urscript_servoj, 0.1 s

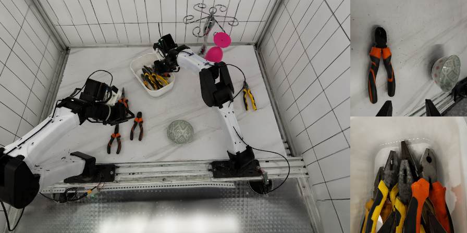R joints 28 141 119 -37 -14 7, 504 22 61, 34 46 -82, 49 -83 -26, 32. L joints -21 61 40 -41 28 -32, 200 139 130, 21 -58 -78, -2 -80 59, 35. Camera -183 -34 845, 47 -2 -88, -4 -100 1
servoj([0.4958, 2.4556, 2.0847, -0.6486, -0.2420, 0.1266]) # right
rq_move(168) # right
servoj([-0.3735, 1.0582, 0.6909, -0.7152, 0.4830, -0.5638]) # left
rq_move(160) # left

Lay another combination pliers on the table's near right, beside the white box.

rq_move(181) # right
rq_move(157) # left
